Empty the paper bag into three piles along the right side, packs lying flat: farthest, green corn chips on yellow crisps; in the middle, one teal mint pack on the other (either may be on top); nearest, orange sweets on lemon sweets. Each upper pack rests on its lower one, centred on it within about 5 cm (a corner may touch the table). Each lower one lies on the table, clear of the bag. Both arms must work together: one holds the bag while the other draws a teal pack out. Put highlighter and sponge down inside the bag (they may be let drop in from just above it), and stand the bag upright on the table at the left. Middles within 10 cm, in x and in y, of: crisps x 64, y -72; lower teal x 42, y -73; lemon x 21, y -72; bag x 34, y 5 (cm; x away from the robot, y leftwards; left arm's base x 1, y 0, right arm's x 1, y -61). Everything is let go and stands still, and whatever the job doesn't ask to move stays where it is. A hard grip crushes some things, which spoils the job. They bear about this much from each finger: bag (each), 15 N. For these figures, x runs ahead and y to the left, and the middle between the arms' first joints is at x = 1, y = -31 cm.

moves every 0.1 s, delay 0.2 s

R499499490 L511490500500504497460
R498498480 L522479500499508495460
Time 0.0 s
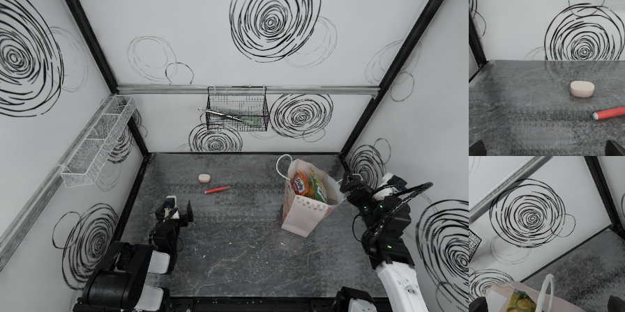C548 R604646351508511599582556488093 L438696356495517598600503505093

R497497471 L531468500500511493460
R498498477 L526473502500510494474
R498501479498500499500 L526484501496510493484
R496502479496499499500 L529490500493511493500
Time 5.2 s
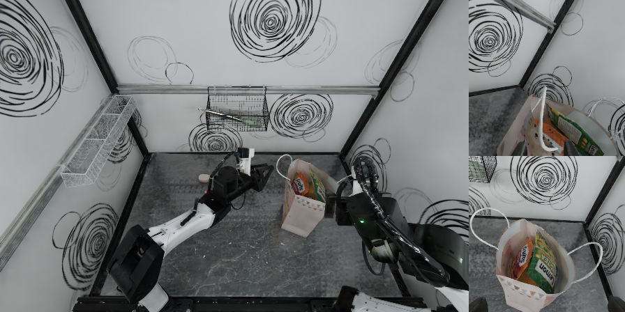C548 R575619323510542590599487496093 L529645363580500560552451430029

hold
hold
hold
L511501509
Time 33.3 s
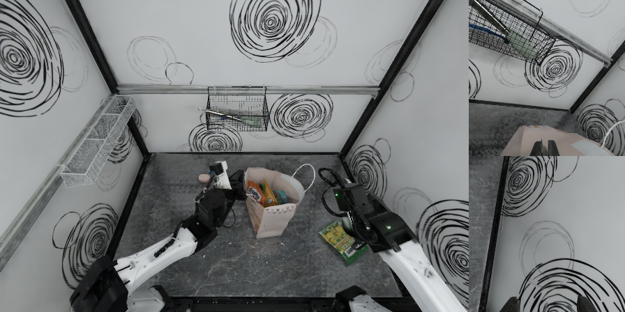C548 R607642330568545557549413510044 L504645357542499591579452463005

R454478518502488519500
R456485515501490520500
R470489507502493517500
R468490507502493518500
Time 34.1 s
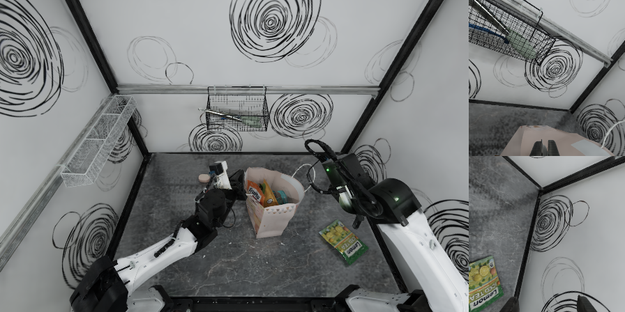C548 R586627340544558569566427519044 L504645357542499591579452463005

R457503506496493523500
R456508505494494524500
R455511504492494526500
R462507503494495523500
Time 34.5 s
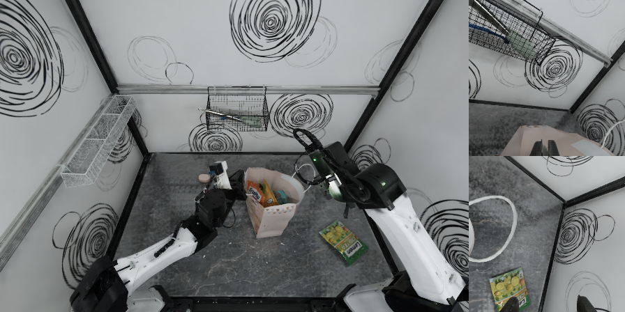C548 R573628344530567568576440526044 L504645357542499591579452463005

R460512502491495524500
R459515501489495525500
R455518502487495528500
R454522503486495529500
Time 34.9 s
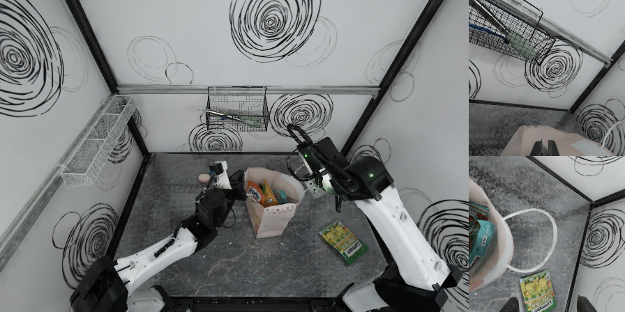C548 R565633346517576562583455532044 L504645357542499591579452463005

R453523502485496529500
R453523502484497529500
R451525504484497528500
R451526505485497527500
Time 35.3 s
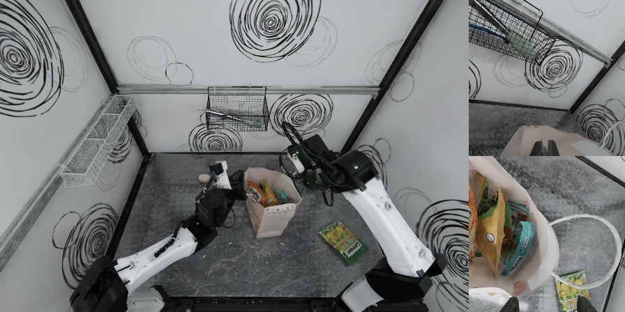C548 R554641346499587550589478539044 L504645357542499591579452463005

R458520505488497524500
R462515505492498520500
R467511506495498517500
R470509506496498514500
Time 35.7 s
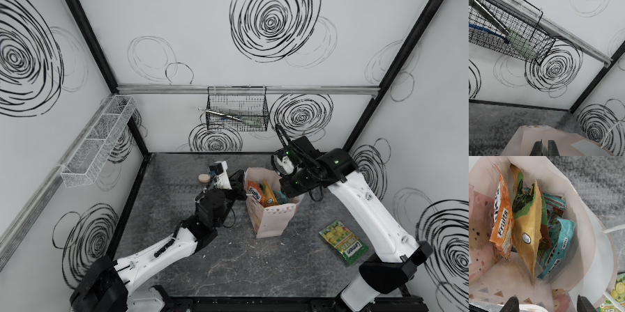C548 R545652346485593534591500541044 L504645357542499591579452463005

R473508506497498513500
R475506506498498512500
R477504505499497511500
R478502505499497510500
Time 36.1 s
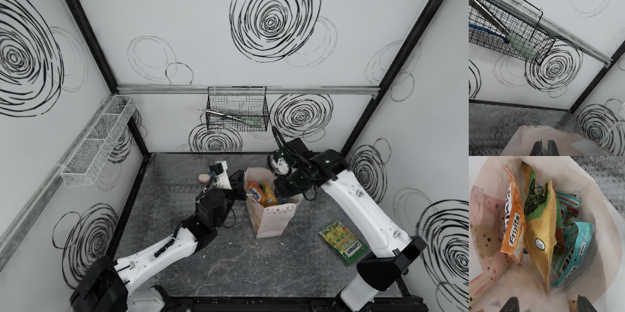C548 R541657347480593529591507540044 L504645357542499591579452463005

R478502504499497510500
R478503504499497510500
R479503503499497510500
R480500504500497509500
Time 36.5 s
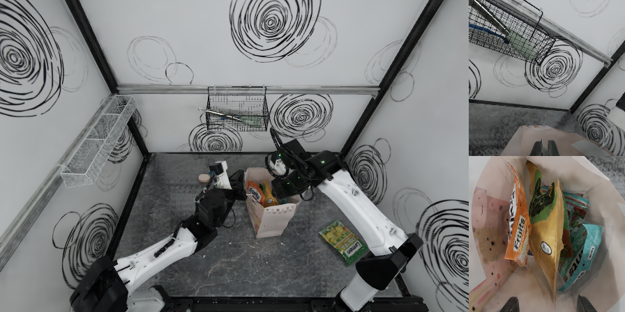C548 R539659347477593527591510540044 L504645357542499591579452463005

R482497504500497509500
R483496503500498508500
R485495503501498508500
R485494503501498508500
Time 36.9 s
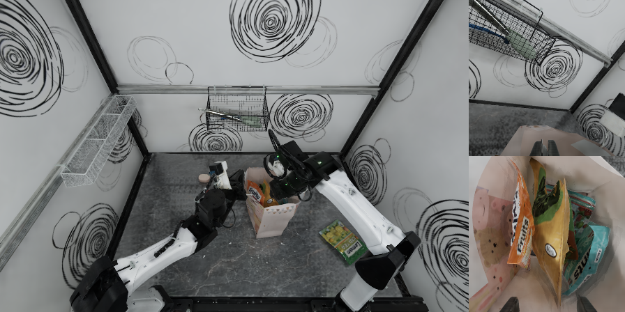C548 R537661348476594526591512540044 L504645357542499591579452463005

R486494503501497508500
R487494502501498507500
R491495502501498505500
R494497502501499503500
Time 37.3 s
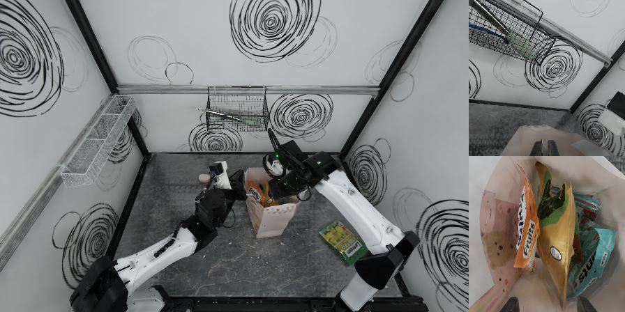C548 R536661348473593526590515540044 L504645357542499591579452463005

R497498501
R499498501
hold
hold
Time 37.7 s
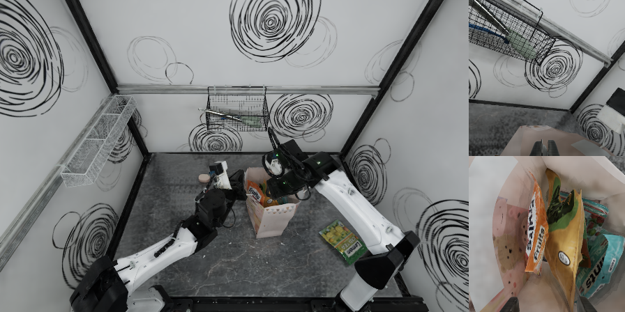C548 R533660348469591526589518542044 L504645357542499591579452463005

hold
R493509503499497503500
R484519505498493506500
R481529507498493506500
R482534507498493504500
R487524507500495503500
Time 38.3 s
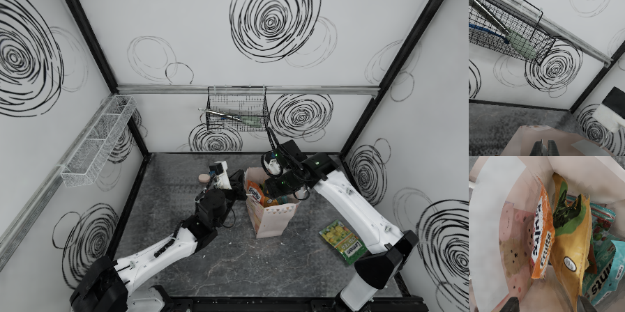C548 R530664349464590524587523544044 L504645357542499591579452463005

R488519507501497502500
R490516506502497502500
R491519504
R495517502
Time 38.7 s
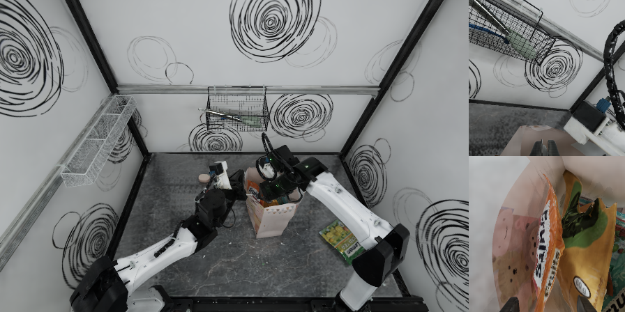C548 R527670351462590523585525546044 L504645357542499591579452463005

R496515503
R496514502
R496515501
R497516500
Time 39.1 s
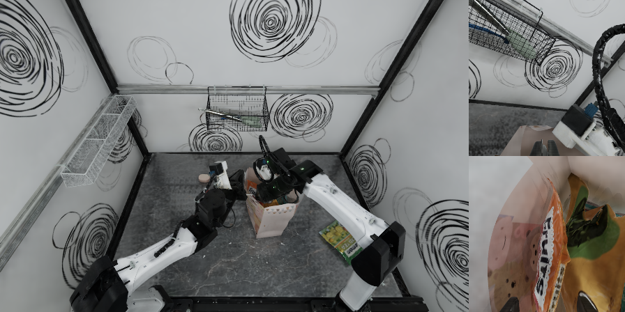C548 R525673352461589523585525547044 L504645357542499591579452463005

R497516501
R499513500498500499495
R500510499498500499495
R501509498498500499494
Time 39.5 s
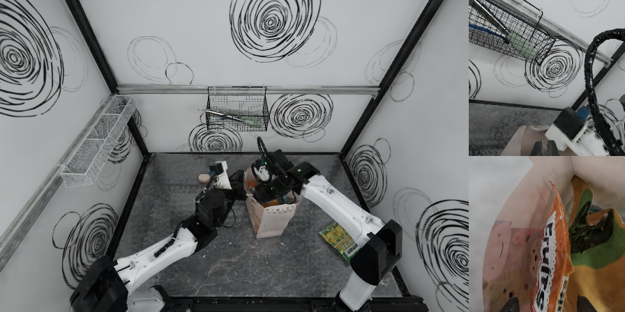C548 R524675353460589523584525548043 L504645357542499591579452463005

R501508498499500499494
R501508498499500499494
R501508498498500499494
R501507498498500499494
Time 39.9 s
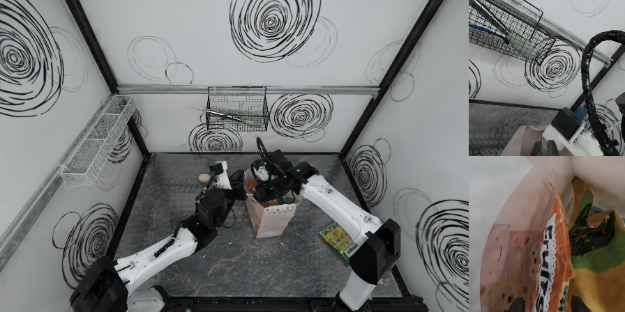C548 R523676354460589523584525548034 L504645357542499591579452463005

R501504499499500499494
R501504499499500499494
R501504499499500499494
R500504499499500499494
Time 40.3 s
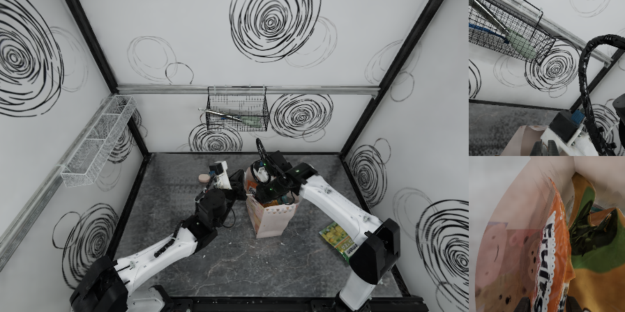C548 R523677353461589523584525548026 L504645357542499591579452463005

R500504499499500499494
R500504500500500499494
R500503500500500499494
R500503500500500499494
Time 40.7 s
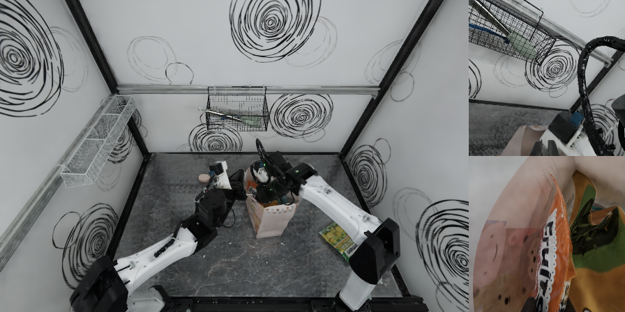C548 R523678353461589522584525547018 L504645357542499591580452463005

R501502501500499499495
R500502501500499499495
R500502501501499499495
R501502501501499499495
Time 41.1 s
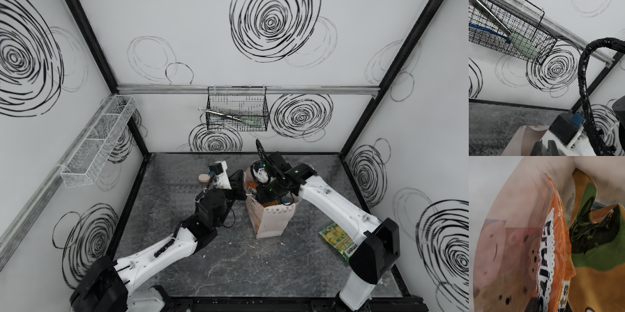C548 R523678353461589522585526546013 L504645357542500591580452463005

R501501501501499499507 L501498499
L501498499
L502498499
L502498499
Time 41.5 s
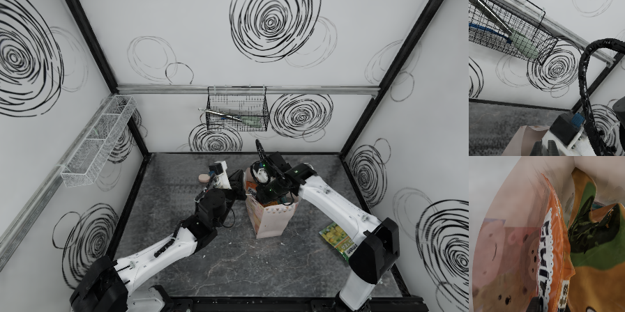C548 R523678353461589521585526546012 L504645358541500591580452464005

L501498499
L501498499
L501498499
L501498499
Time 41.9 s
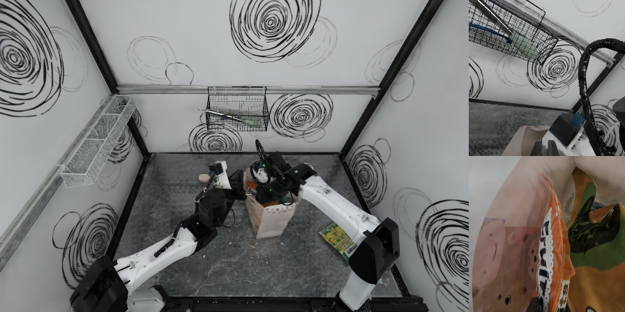C548 R523678353461589521584526547012 L504645358541500591580452464005

L501498499
L501499499
L501499499
L501499499
R504486500503502499500
R508472500506504498500 L501499499
R512459499509506498500 L501499499
R515445498512507499500
